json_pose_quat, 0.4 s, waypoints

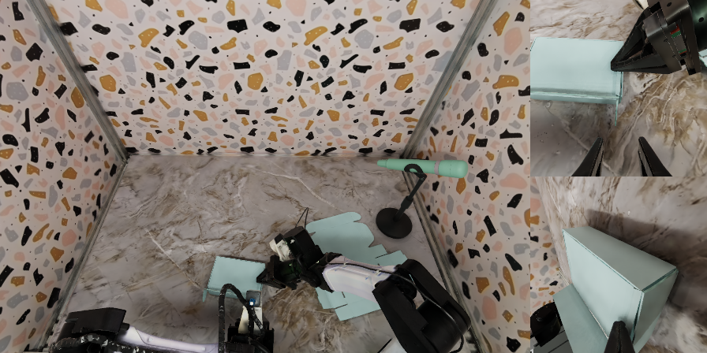R 224 -5 53, 1 77 -63, -3 -63 -77, 0. L 112 5 89, 74 -8 -67, -8 -100 2, 29. Camera -74 -29 859, 65 2 -76, 2 -100 -1
{"right": {"position": [0.224, -0.005, 0.053], "rotation": [0.429, -0.903, 0.016, 0.000], "gripper": 0.000}, "left": {"position": [0.112, 0.005, 0.089], "rotation": [0.028, 0.913, -0.034, 0.406], "gripper": 0.029}}

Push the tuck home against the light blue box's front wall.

{"right": {"position": [0.220, -0.011, 0.044], "rotation": [0.412, -0.911, 0.026, 0.010]}, "left": {"position": [0.122, -0.003, 0.078], "rotation": [0.030, 0.913, -0.037, 0.405], "gripper": 0.030}}
